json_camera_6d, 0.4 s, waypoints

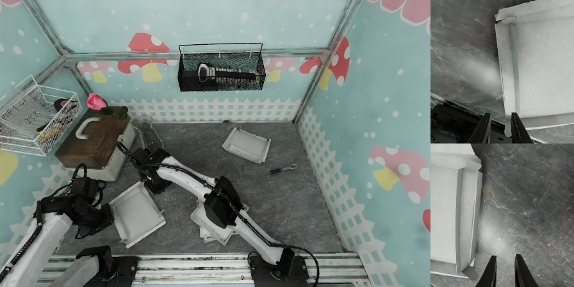R -229 189 763, -18 55 82, 65 -56 52, 20. L -400 300 668, -2 57 82, 84 -44 32, 21. Camera 796, 0 -62 -78
{"right": {"position": [-0.229, 0.189, 0.763], "rotation": [-0.741, -0.620, 0.258, 0.648, -0.560, 0.517], "gripper": 0.020}, "left": {"position": [-0.400, 0.300, 0.668], "rotation": [-0.545, -0.696, 0.468, 0.838, -0.439, 0.323], "gripper": 0.021}}

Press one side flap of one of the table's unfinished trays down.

{"right": {"position": [-0.221, 0.180, 0.776], "rotation": [-0.771, -0.594, 0.231, 0.619, -0.612, 0.492], "gripper": 0.019}, "left": {"position": [-0.403, 0.299, 0.684], "rotation": [-0.631, -0.613, 0.476, 0.776, -0.503, 0.381], "gripper": 0.020}}
